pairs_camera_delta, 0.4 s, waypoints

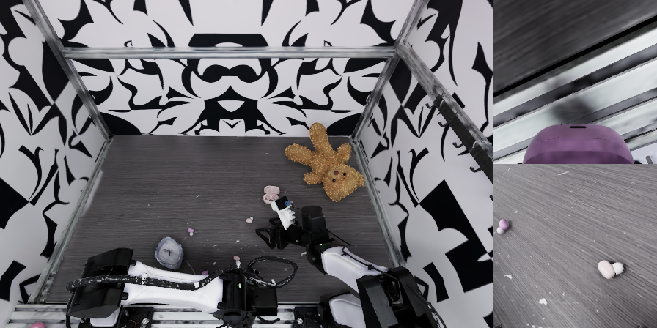R 65 205 861, -76 -6 65, 64 -27 72, 73. L -28 424 729, 0 64 77, 90 34 -29, 59. Camera 891, 1 -62 -78

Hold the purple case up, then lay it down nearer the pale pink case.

R: position x=+0 y=+0 z=+0 rotation rx=+0.0 ry=+0.1 rz=+0.0 grip=+1 | L: position x=-14 y=-61 z=+11 rotation rx=-3.3 ry=-11.5 rz=-17.1 grip=-5
